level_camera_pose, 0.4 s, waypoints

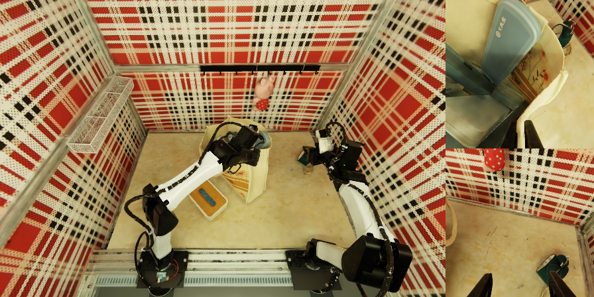R 386 612 511, -19 39 90, 97 -7 24, 51. L 121 600 458, 47 71 53, 85 -19 -49, 5. Camera 886, 0 77 63, 100 1 0
R597653378481539590597493524051 L530650365547571553585481451005

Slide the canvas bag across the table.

R581639370451560563579500561050 L547649334548572551585478452000
